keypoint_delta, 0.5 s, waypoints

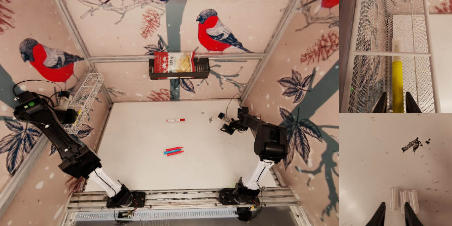R 374 837 544, -36 86 37, 65 -5 76, 28. L -488 545 427, 0 82 58, 100 -2 2, 24. Camera 881, -1 77 64, 100 1 0

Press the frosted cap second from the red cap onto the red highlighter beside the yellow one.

R495522501495502485501506492 L519473475480493512490487511
